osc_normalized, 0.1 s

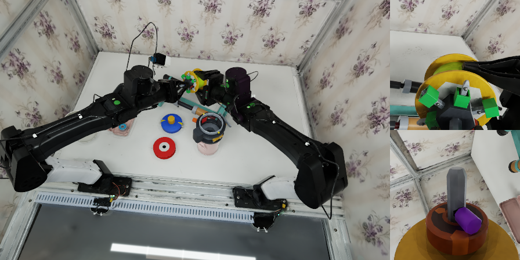R 331 -22 279, 62 74 -26, -39 1 -92, 60. L 295 26 294, 68 -67 -31, -47 -71 52, 25. Camera -188 -47 839, 50 3 -87, 9 -100 2

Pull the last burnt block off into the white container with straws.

[0.000, 0.000, 0.003, 0.000, 0.000, 0.000, -0.16, 0.000, 0.000, 0.000, 0.000, 0.000, 0.000, 0.47]
